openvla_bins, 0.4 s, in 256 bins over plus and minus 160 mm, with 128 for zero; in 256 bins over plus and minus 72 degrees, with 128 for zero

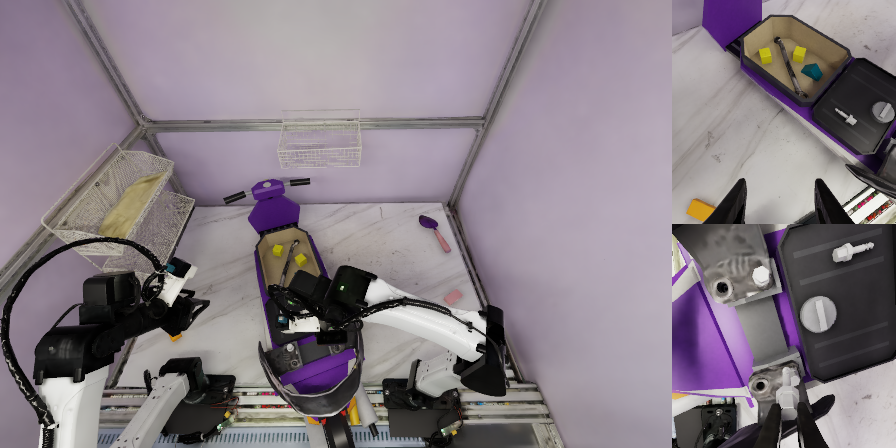R -26 251 658, -17 55 82, -8 -83 55, 12. L -323 176 640, 37 -3 93, 87 38 -33, 41. Camera 869, -1 -65 -76

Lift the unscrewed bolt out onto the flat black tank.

92 108 159 140 146 201 0 128 128 128 128 128 128 116
